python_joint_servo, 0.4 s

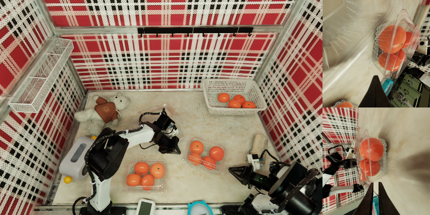R joints -49 79 21 -55 -61 -30, 172 -277 67, 53 72 -44, -21 -39 -90, 12. L joints -38 112 72 -28 38 -33, 266 -33 66, -17 -66 -73, -15 -71 68, 0. Camera -120 55 890, 64 0 -77, -1 -100 0
right.servo_j([-0.858, 1.387, 0.364, -0.955, -1.071, -0.521])
right.gripper.move(0.012)
left.servo_j([-0.658, 1.951, 1.254, -0.497, 0.668, -0.571])
left.gripper.move(0.000)

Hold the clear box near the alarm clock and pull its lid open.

right.servo_j([-0.855, 1.414, 0.365, -0.992, -1.107, -0.514])
right.gripper.move(0.011)
